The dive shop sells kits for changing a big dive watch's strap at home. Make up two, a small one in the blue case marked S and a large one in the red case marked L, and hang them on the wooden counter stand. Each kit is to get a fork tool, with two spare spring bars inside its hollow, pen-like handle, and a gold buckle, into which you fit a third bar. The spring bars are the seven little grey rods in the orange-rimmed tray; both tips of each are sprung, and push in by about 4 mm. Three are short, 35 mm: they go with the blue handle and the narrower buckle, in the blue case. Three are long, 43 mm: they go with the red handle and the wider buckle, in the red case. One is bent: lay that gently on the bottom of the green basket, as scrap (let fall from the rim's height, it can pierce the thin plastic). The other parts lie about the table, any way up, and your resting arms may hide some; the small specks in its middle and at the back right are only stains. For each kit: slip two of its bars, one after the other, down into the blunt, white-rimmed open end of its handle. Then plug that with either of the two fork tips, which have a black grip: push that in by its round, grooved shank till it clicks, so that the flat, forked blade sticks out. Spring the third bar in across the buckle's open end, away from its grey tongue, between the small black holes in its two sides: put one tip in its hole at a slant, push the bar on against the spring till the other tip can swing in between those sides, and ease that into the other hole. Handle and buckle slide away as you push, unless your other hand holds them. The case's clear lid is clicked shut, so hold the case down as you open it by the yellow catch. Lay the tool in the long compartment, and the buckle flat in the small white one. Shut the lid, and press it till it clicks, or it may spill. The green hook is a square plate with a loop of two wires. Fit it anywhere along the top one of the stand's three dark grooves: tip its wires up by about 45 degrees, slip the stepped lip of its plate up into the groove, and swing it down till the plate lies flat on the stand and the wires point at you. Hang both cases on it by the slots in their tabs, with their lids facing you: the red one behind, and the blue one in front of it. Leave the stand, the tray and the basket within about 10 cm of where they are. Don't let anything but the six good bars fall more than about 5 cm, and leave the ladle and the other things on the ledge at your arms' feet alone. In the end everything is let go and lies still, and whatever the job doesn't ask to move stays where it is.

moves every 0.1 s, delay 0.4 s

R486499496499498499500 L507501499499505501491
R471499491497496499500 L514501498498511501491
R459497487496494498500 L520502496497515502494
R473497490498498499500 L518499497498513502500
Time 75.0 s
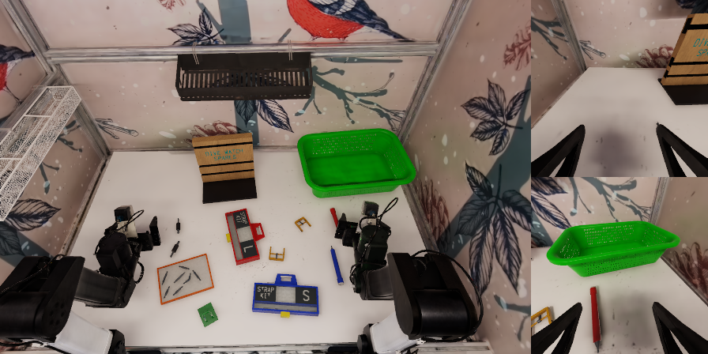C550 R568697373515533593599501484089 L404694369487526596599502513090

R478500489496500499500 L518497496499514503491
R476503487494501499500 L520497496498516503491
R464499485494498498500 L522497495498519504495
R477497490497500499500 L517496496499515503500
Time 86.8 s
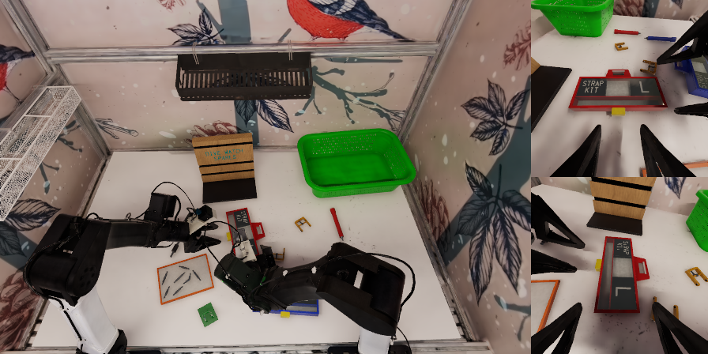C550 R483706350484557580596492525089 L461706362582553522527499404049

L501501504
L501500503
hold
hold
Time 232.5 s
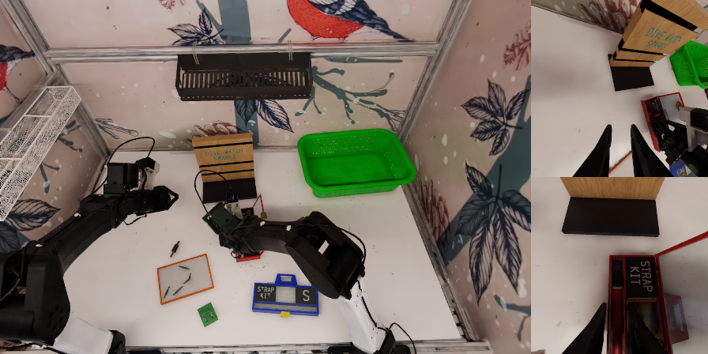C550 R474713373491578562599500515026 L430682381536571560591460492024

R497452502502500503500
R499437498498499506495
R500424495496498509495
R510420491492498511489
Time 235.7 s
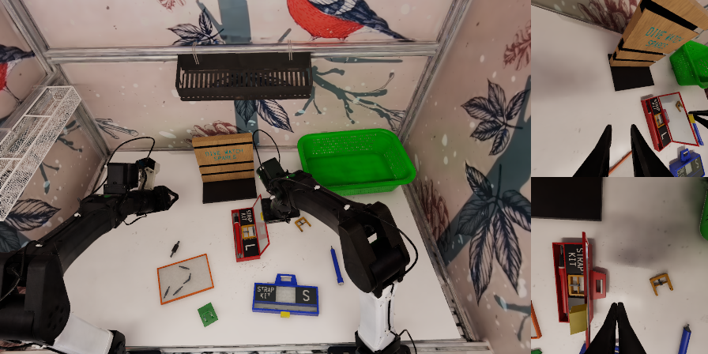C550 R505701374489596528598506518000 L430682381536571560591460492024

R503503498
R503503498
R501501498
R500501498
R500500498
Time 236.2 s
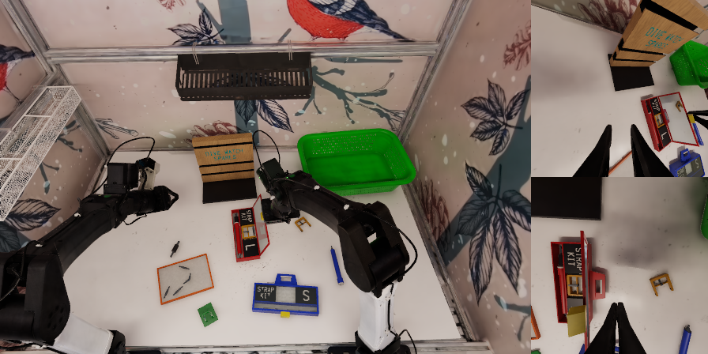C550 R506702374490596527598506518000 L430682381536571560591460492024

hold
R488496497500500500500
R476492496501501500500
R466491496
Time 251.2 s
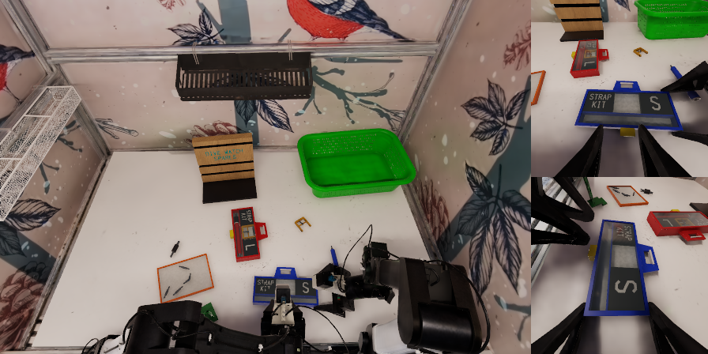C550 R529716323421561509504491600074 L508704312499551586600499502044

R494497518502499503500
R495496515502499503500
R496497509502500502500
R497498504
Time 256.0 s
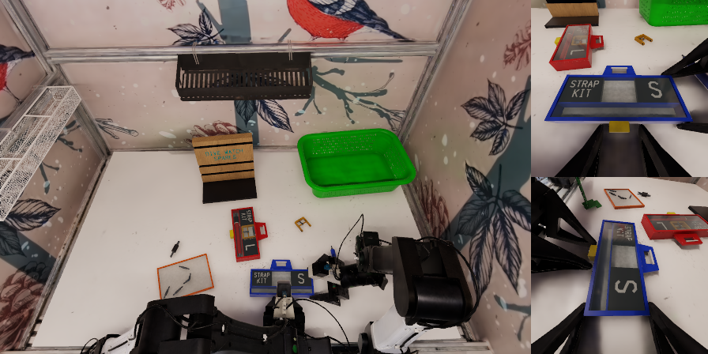C550 R527716329419559506501492600074 L509715317500554584600499501044

L500500499500500500495
L500500500500500500490
L500500500500500500495
L500500500500500500490
L500500500500500500490
L500500499500500500490
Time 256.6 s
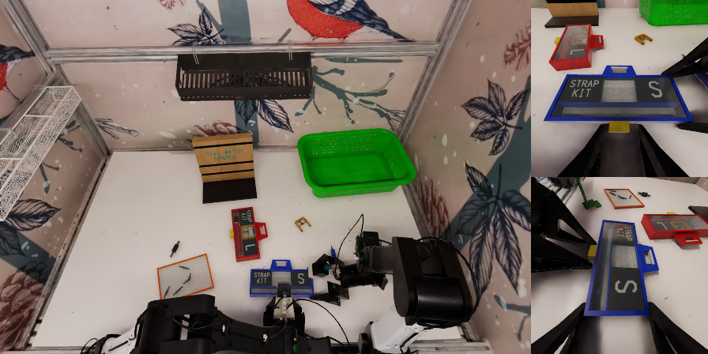C550 R527716329419559506501492600074 L509715317500554584600499501037

L500500499500500500490
L501500499500500499490
L501500500500500499490
L501500500500500499495
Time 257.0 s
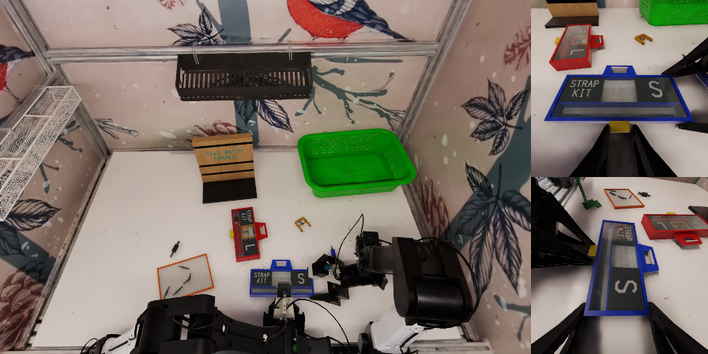C550 R527716329419559506501491600074 L509715317499554584600500501026

L501500500500500499495
L503486499495500497495
L505473499491501496505
L504467499486501496500
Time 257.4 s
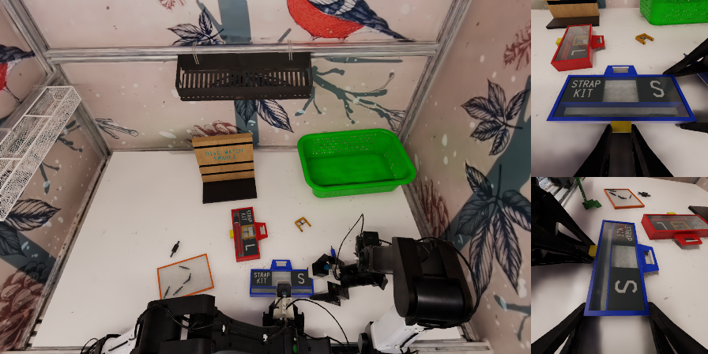C550 R527716329419559506501491600074 L509715317499554584600500501024

L504463500481501496500
L504459502480501495500
L502459503480501496500
R501502500 L502459504480501495500
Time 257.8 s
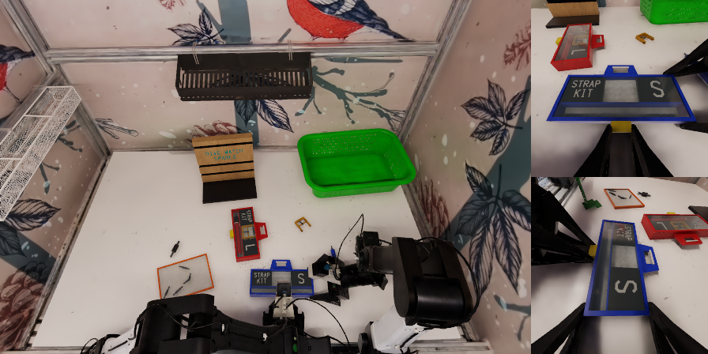C550 R527716329419559506501492600074 L509714317499558581600500501024

R501503499 L502458506481501495500
R501503498 L502463505487501495531
R501503498 L502467503493501495531
R501503497 L501474499496501495520
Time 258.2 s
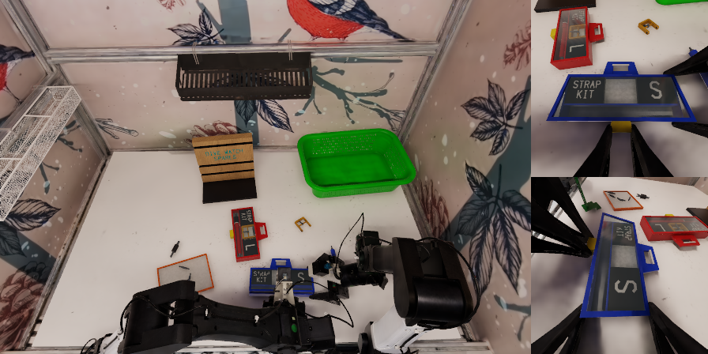C550 R527716329419558506501491600075 L509709318497574567600502502024

R499501497 L498485495496502498500
R499501497 L497490494496502499500
R499501497 L497489495496502499500
R499501497 L497505493497502500500
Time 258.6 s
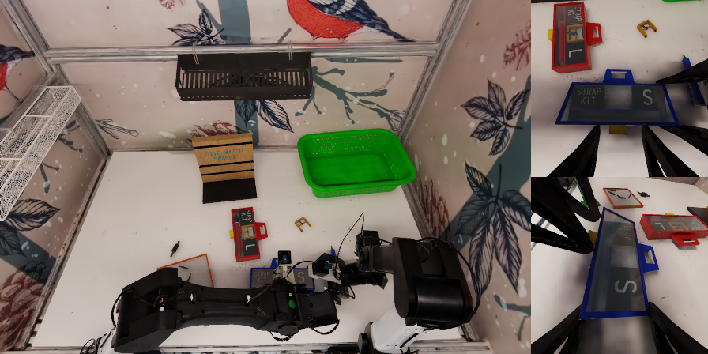C550 R527716330420559507501490599075 L510702321500579561600498503052

R499500498 L496522492498502502500
L495533492499501504500
L494532499507500504500
L496527506516500502500
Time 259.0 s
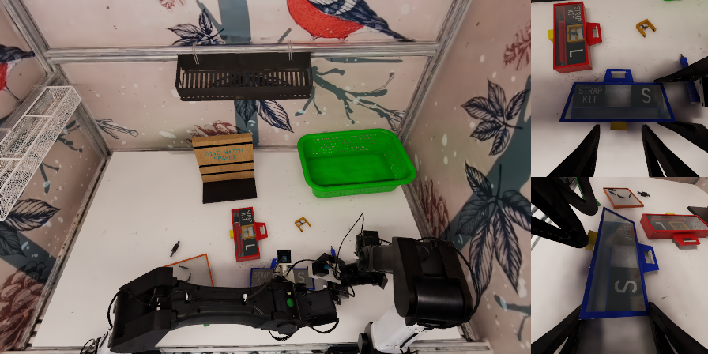C550 R527716329420559506501491600075 L510700320501581559600498501052

L495510515521499501500
L495493523523497499500
L498486523519497498500
R500500499500500500515 L500483522506498499500
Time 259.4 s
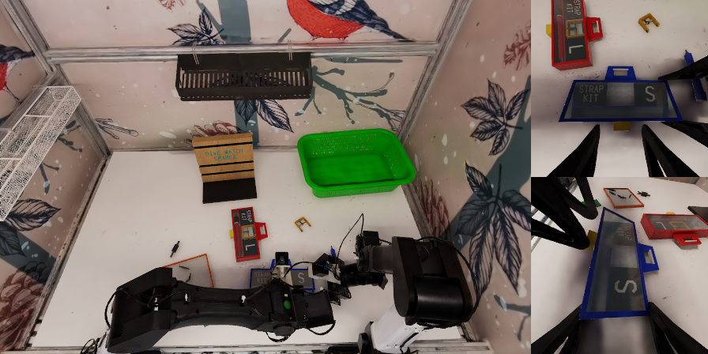C550 R527716329419559506501491600075 L508704319501579561600498501052

R500500499500500500515 L500481519494500500500
R510489500501500500511 L500480521487500500500
R521477503502500499500 L501480520484501499500
R527470505504499499500 L500487514484502500500
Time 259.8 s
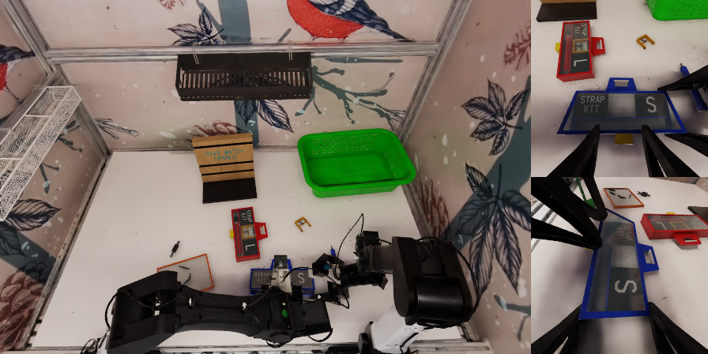C550 R527716329419559506501491600078 L508703323501570572600497501052

R529465509503501498500 L498502510482503504500
R527466506499502499500 L497512511480503506500
R523470503496503499500 L498517510481503506500
R519470509493507498495 L497523511481503507500
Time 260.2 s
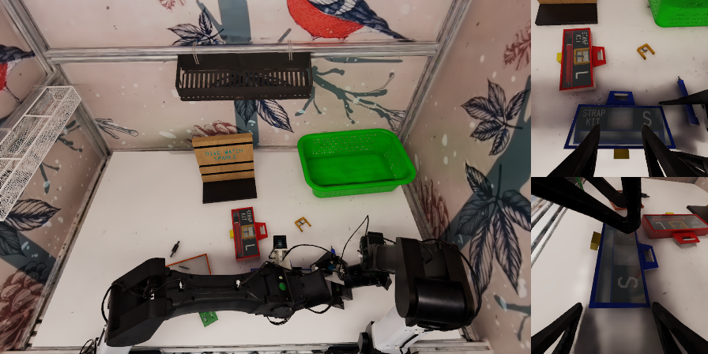C550 R532712330419558509503490599088 L508696331501578563600496503052

R516468514491510498495 L497526510480503507500
R515469518490513498491 L499522509481503505500
R512470525491516497490 L499519510482503504500
R508473530491518497490 L499520508483503504500
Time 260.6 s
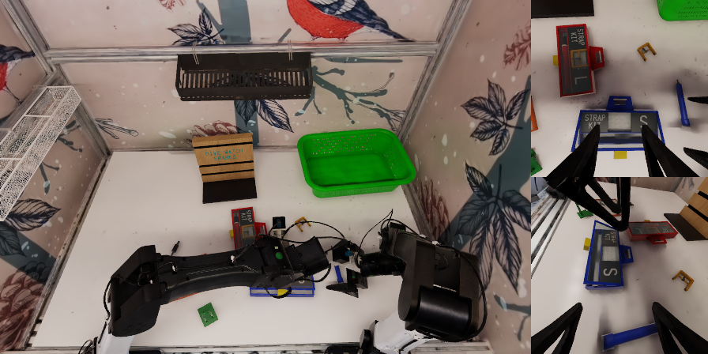C550 R539703334419557513509490599087 L508694337501587550600497503052

R505476531492517496494 L499521506484502504500
R501479539492520495490 L499522501488502504500
R497483543490523494491 L498520497491502504500
R492488548490525493490 L499510485495501503500
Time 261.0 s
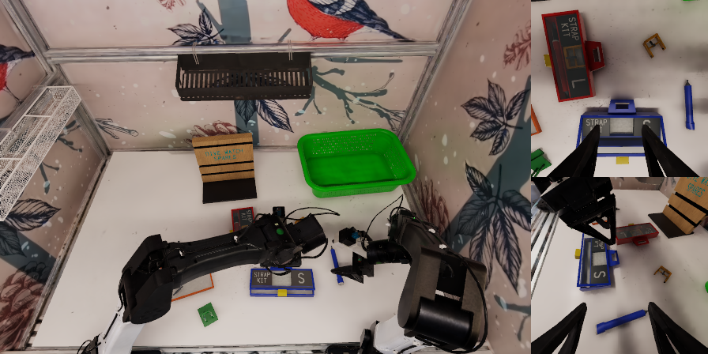C550 R542694341421558520522497597074 L508695342501593536600498503052

R491490554492528491492 L501500477497501502500
R497492547496524491494 L501498479
R496495550499524491500 L489494475498503501495
R495499553501525490500 L477490474498505501495
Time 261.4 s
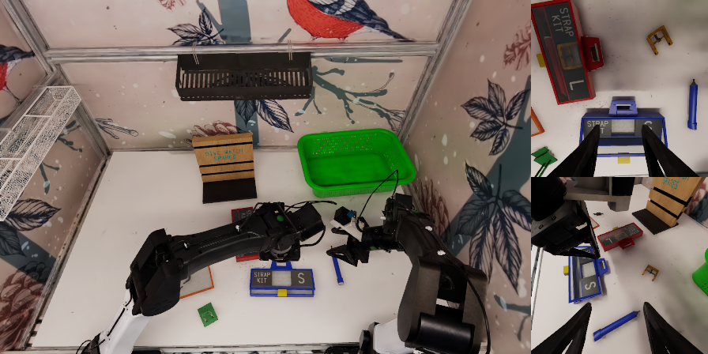C550 R538689350426562524537508592061 L507697343500596528600500501052

R493499551502522490500 L473489478498505500500
R493503552504523490500 L472489482498508499490
R496504554506524490500 L470495485497511500495
R493506556508524489500 L463500484495513501493
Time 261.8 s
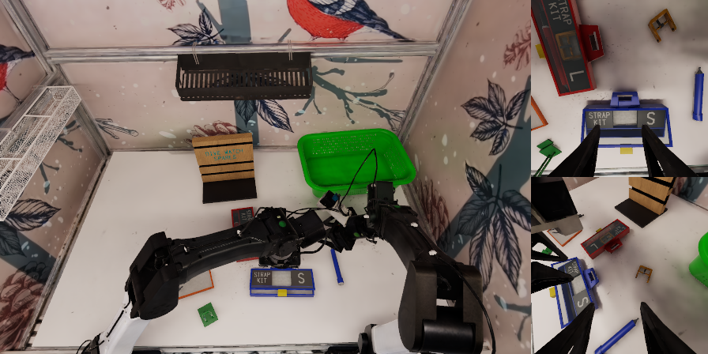C550 R533691358434569530553515583056 L503696336497597525600504498050

R498500548509519491500 L476501489496510501500
R500501549511519491500 L475501494496510500495
R500502551512519491500 L471503495496511500490
R495509555513520491500 L459506492495513502495
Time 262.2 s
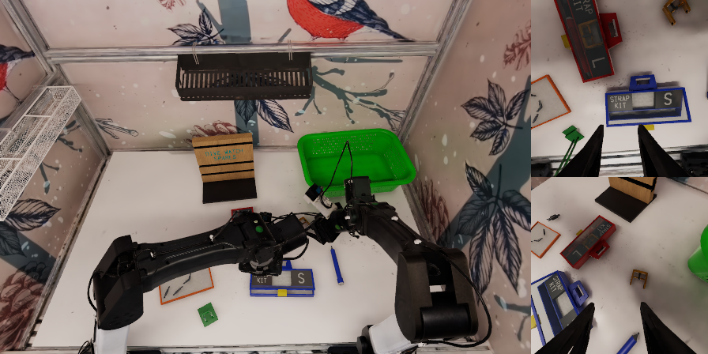C550 R528698366445577534566515573056 L492691330498597523599504489043

R497502547513516493500 L471504495496510501493
R502496541514513495500 L474504497496512500490
R505491537515510497500 L471508497495513501495
R504496533514507498500 L459512496494515503491
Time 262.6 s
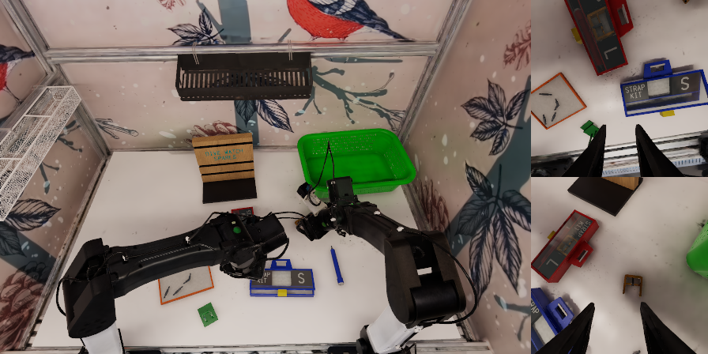C550 R525706372456582538576511564056 L481690328499598519598505479034

R503497527511505498500 L471508497496511502493
R503495522510504498500 L472509497496512501492
R503490521510504498500 L469513497495514502500
R503488520510504498500 L459517496493515503500
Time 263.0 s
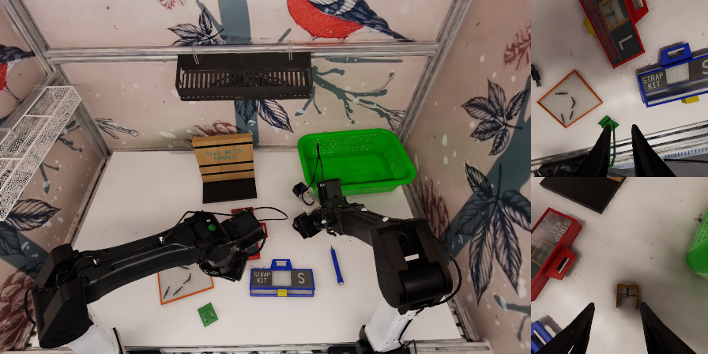C550 R525710377462582543580507559056 L470690327500599515595505469026

R503489519510504498500 L471513498495512502500
R504490519509504497500 L474514496495513501500
R503490516508504498500 L471518495495514501500
R501492512506502499500 L461523495494515502500
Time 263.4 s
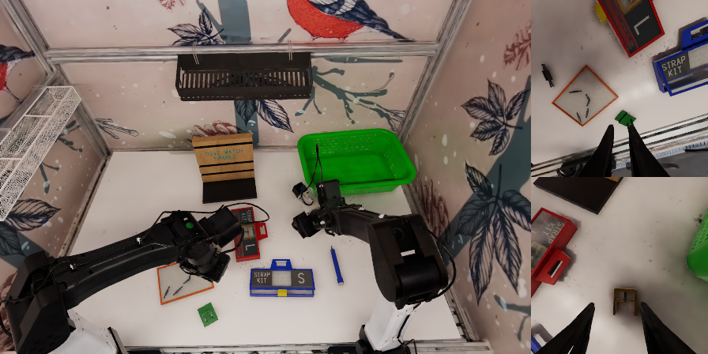C550 R525711378462581544581506559056 L459691327499599511591505460020

R500493509505501499500 L472518498496511501500
R499495506 L479518498496512500500
R499497503 L483519498497512500500
R499498501 L480521496496511500500
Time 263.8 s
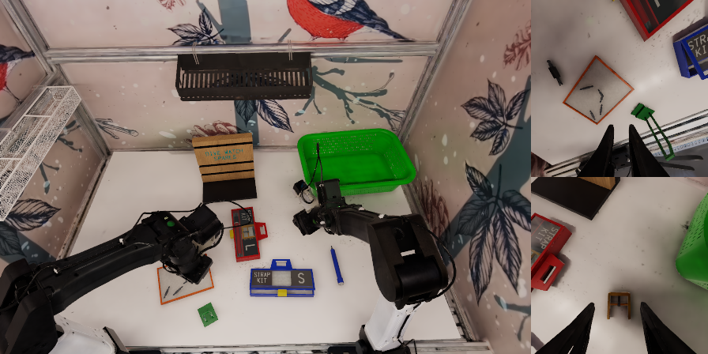C550 R526710381465579550583501556056 L448695326498600507587505450020

R499498501 L481519496497509500500
L486516498497508499500
L493512498498506499500
L497514499498504499500
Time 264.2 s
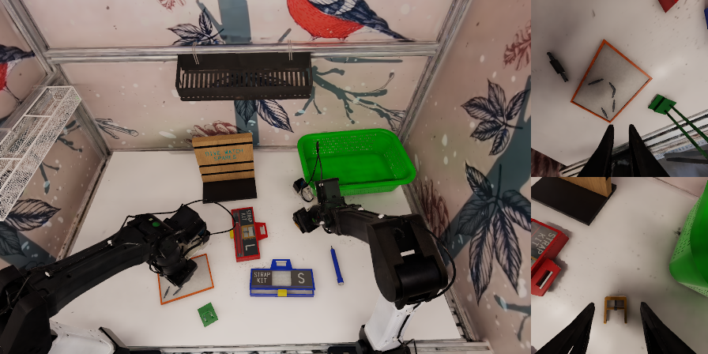C550 R526709383466578552583499556056 L440699326497600504581505442020

L500515498499503499500
L500517498
L500517498
L500517499
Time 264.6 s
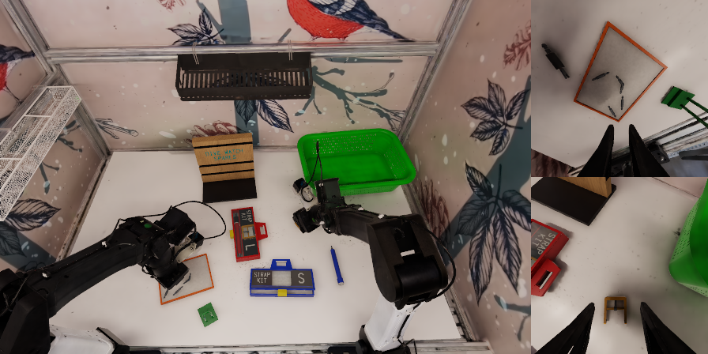C550 R526709383466578552583499556056 L436701326497600503578504437020

L500518499
L500516498
L500513498
L500511498497499500500
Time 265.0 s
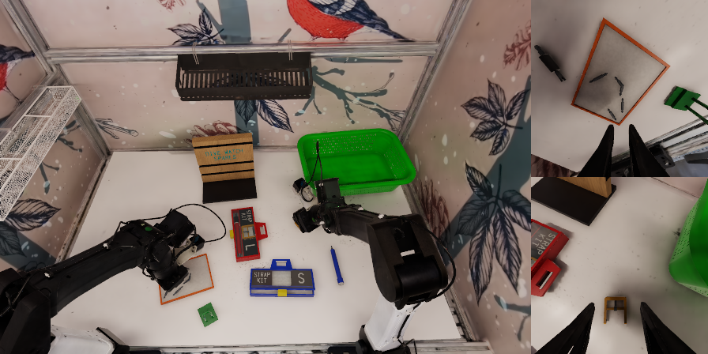C550 R526709383466578552583499556056 L436704325497600504576504435020

L500511497497499500500
L500511497496499500500
L500511497496499500500
L499510497497499500500
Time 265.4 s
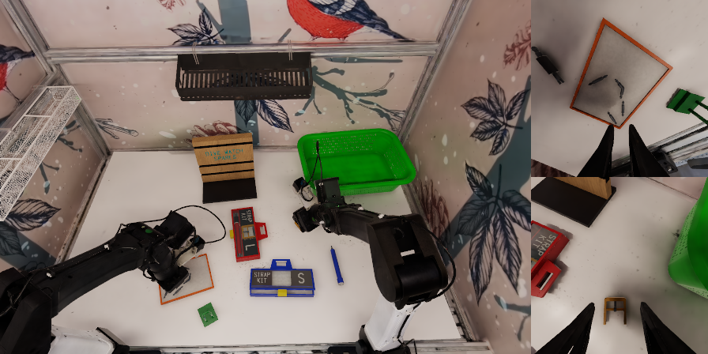C550 R526709383466578552583499556056 L436705326498600505576505435020

L500506497
L500502499
hold
hold
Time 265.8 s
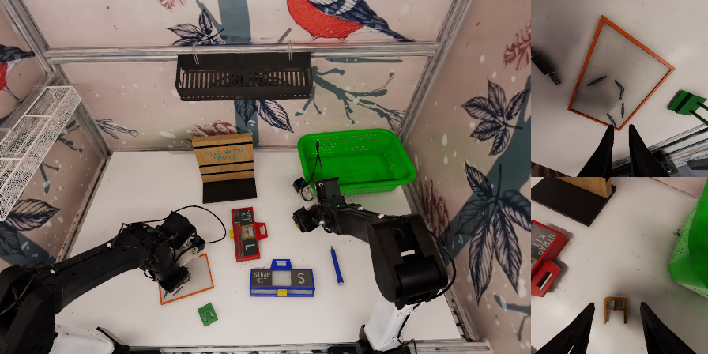C550 R526709383466578552583499556056 L436707325498600502577503436020

hold
hold
R499506500493500496500 L500509498
R498511501487500493500 L500517497
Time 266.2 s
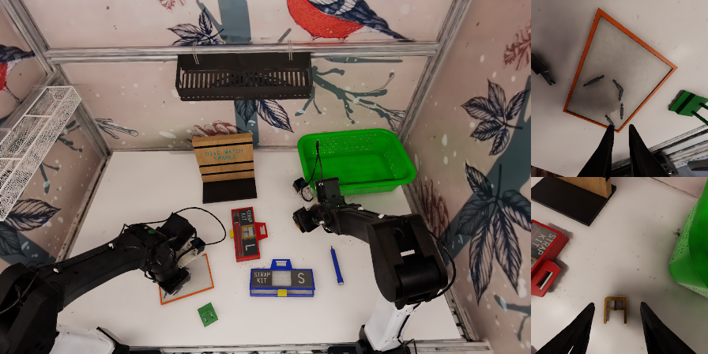C550 R526709383466578552583499556056 L436708325498600502577503436020

R498512500487500493500 L500517497
R503521494486501491500 L501514499
R507527487486502491500 L503510503
R507526489488502491500 L503509502
R507522491492502493500 L502508501
R507518493495502495500 L502506500
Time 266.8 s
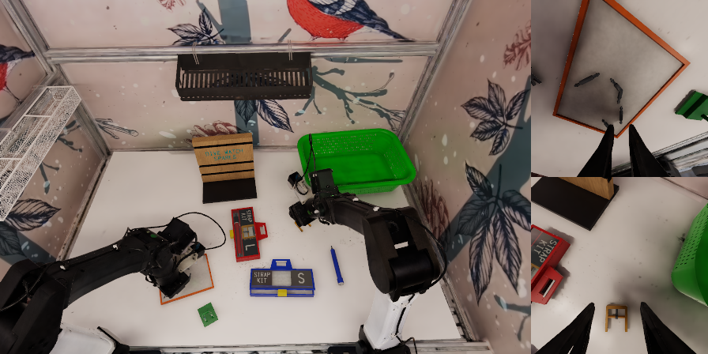C550 R523709385467583545582501557056 L435712324497600501577502436020

R507516495498502496500 L502505500
R507517496498501497500 L501505500
R506519495499501497500 L501506499
R506519495499501497500 L501505499
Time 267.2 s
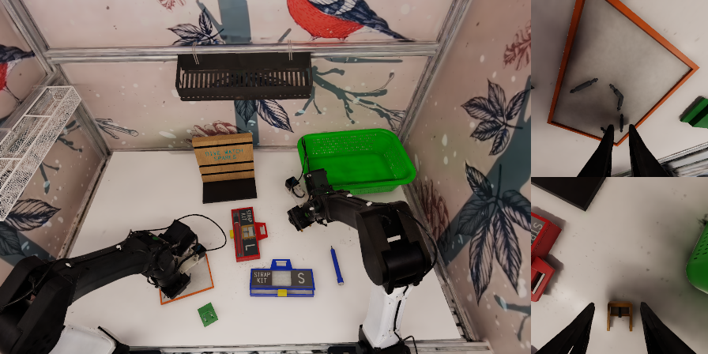C550 R523714383472588538582501557056 L435715324498600502577503436020

R506517494498501497500 L501503499
R506514495498501498500
R506512495498501498500
R506512495499501498500
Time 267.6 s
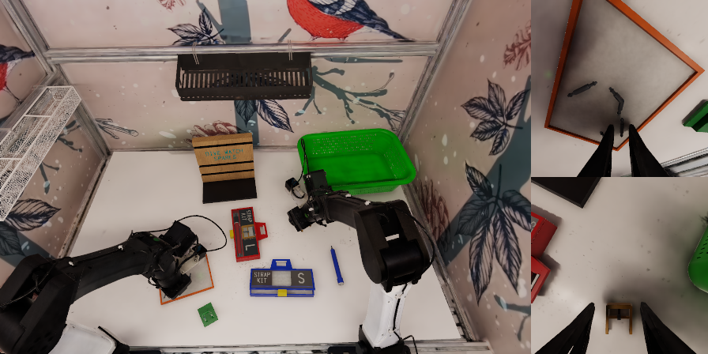C550 R523716383472588538582501557056 L435716324498600502577503436020

R506511495499501498500
R506511495498501498500
R505507497
R504503499
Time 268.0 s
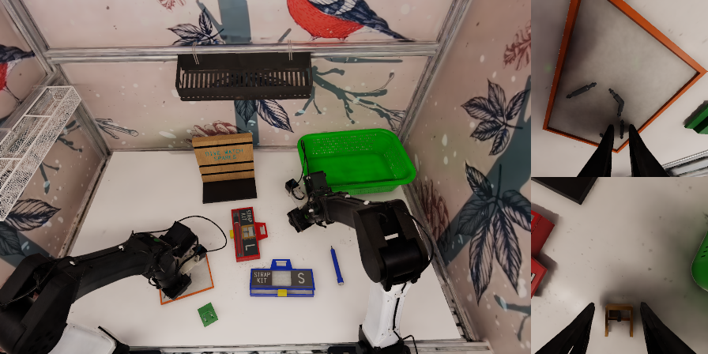C550 R523716383472588539582501557056 L436716324498600502577503436020

R503500500
hold
hold
R500500499500500500460 L500500500500501500481
